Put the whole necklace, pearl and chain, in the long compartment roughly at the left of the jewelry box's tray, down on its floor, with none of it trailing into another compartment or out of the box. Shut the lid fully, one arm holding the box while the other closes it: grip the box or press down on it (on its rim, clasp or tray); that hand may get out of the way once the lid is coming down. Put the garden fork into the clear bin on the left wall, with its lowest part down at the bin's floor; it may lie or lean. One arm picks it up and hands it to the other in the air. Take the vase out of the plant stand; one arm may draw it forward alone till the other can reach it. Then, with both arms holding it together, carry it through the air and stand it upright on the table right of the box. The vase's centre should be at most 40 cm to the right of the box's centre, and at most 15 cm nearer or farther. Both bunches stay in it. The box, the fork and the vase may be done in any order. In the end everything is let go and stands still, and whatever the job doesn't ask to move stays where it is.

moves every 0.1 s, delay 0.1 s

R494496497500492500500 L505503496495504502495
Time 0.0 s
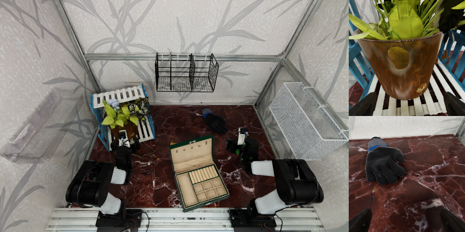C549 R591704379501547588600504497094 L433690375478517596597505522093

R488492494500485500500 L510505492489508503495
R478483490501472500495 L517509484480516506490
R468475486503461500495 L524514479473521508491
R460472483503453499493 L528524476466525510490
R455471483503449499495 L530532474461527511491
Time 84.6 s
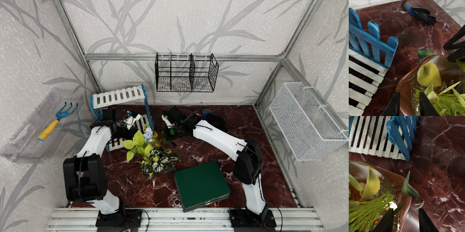C549 R490680370458585533584522550035 L459678373571560536564466431027

R501502495 L503508504
R503503495 L503510504
R505505495 L502510504
R506507495 L502512504
R506507494499500499495 L502511503
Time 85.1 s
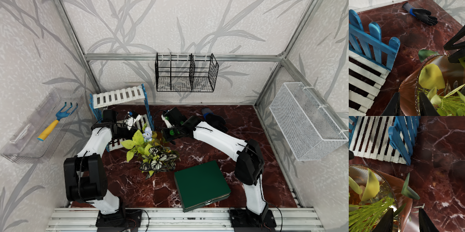C549 R489681371456582536583523551035 L459679374571559538564468430027

R507507493498500498495 L502511502
R506508492497500497494 L503511500498501501495
R506508491497500497494 L504510499498501501495
R505507490497500497494 L505510498498500502494
R505508489497500497494 L504510497498500502494
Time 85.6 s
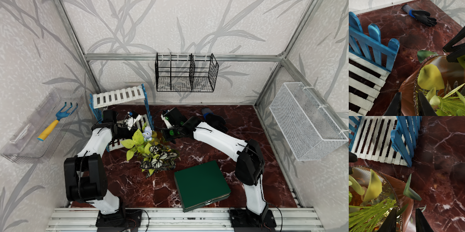C549 R489680371454581537583523551026 L460679374572558538563469429022

R505508489497500496494 L504510497498500503494
R504508489497500496494 L504510497498500503494
R505508490497500496494 L503510498497500503494
R506508491497500496494 L502510498498500504495
R507508492497500496495 L501510499497500504495
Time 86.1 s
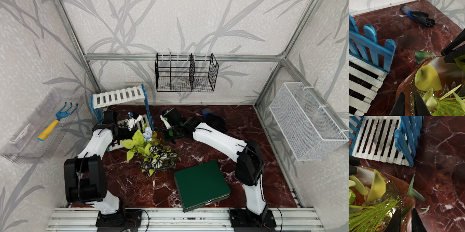C549 R487680370454581537582524551015 L461679373573557538563468429013

R508509492497500496495 L500510499498500504495
R508509492497500496495 L500511500497499504495
R509509492497500496495 L499511500497499504495
R509509493497500495495 L499511500497499504495
R509509493497500496495 L500510498497500503495
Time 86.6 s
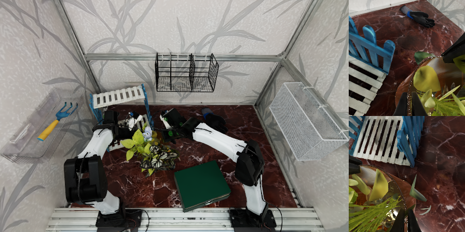C549 R487680370453580537582524552007 L461679373573557539563468429007

R509509494497501496495 L500510498497500503507
R508509494497501496507 L499510498497500502500
R507508495497500496500 L499510497497499502500
R506508496497500496500 L498510497496499502500
R506508496497500497500 L498510497496499502500
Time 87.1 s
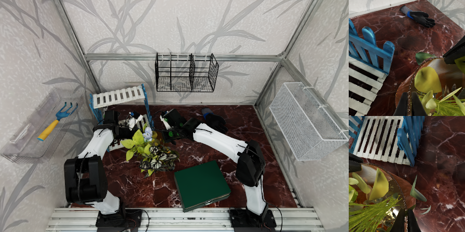C549 R487680369453580537582523552006 L462679373572557539563469428006

R505508495497500497500 L498510497496499502500
R505507495497500497500 L498510497496499502500
R505507495497500497500 L498510497496499502500
R505507496497500497500 L498510497496499502500
R504507497497500497500 L497510497496499502500
R504507496497500497500 L497510498496499502500
R503507496497500497500 L497510498497499502500
R503507497498500497500 L496509498497499502500
R503507497498500498500 L496509498497499502500
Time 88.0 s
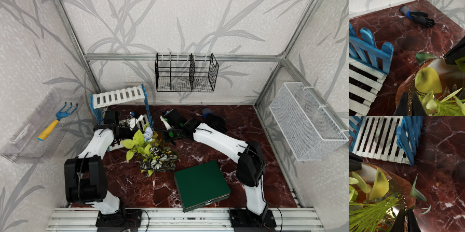C549 R488680369454581537582523552006 L462679373572557538562470428006

R503507498 L496509498497499502500
R503507498498500498500 L496509498497499502500
R502507497 L496509498497499502500
R502507497 L496509498497499502500
R502507498 L496509498497499502500
R503507498 L496509498497499502500
R503507498 L496509498497499502500
R502507497 L496509498497499502500
R501499499499500499504 L498500499498499501504
R500491500500500500500 L500490499500500500500
R500480501501500500500 L499478499
R498469502503500502500 L498467499502499501500
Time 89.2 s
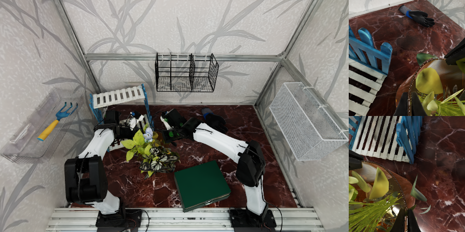C549 R489680368456582535583522552006 L463678373573558537562470427006

R495455507506501505500 L497452501504499501500
R493442513510501508500 L494438506509498501500
R492431518513502510500 L493426510514498501500
R492427519515502511500 L493421510517498501500
R492440518513502511500 L493435509516497500500
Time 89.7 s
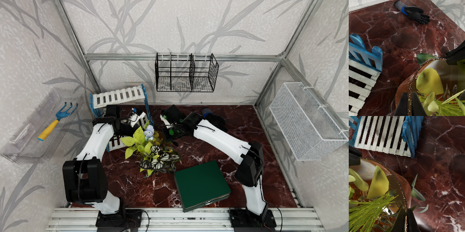C549 R490672364458585532583521552005 L465670370571562532561467428006

R491454517512502510500 L493450508514497499500
R491465516511502509500 L493462508513498499500
R491467517511502509500 L493465509513498499500
R491467519511502510500 L493464511514498498500
R491466520511502510500 L493463512514498498500
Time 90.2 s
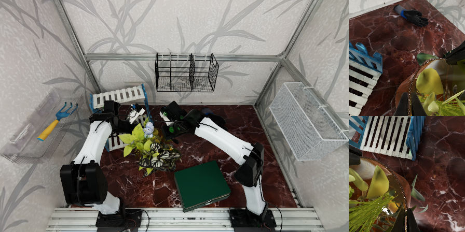C549 R490667364458584533582520553005 L464664370571563533562468428006

R491468519510502510500 L493466511514498498500
R493474516508502509500 L493473509511498499500
R495483513506503507500 L496483507508498498500
R498490510503503505500 L500491505504500498500
R501492507502503503500 L502495503
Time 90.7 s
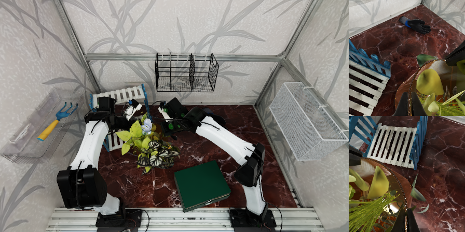C549 R487660367453579539581521555005 L462657372569560541564477426006

R501494505501502503500 L502497501
R501495503501502502500 L503499499
R502496503 L503500498
R502496502 L503501498
R502497501 L503501497
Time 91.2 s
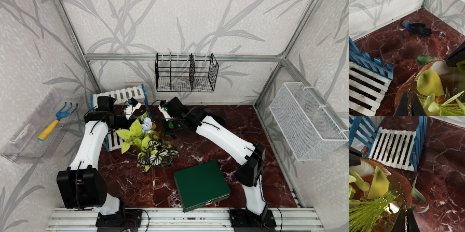C549 R487660368452578540581521555005 L462656374569558543564478426006

R502497501 L503501497
R502497501 L503501497
R501497501 L503501497
R501497502 L502502497
R501498502 L502502498
